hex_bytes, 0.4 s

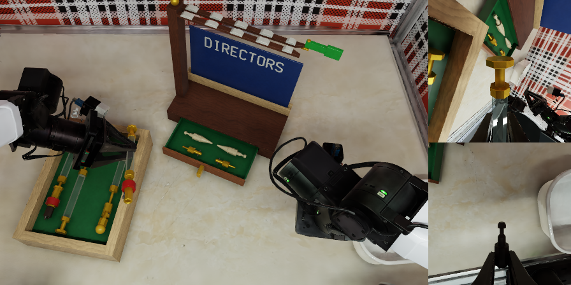R 201 614 180, 9 97 24, 99 -6 -13, 13. L -151 624 315, 85 52 3, 49 -81 32, 14. Camera 755, 2 88 47, 100 -3 0

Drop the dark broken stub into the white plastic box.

858A138BA71385E7F7E21800800800800800800FFF
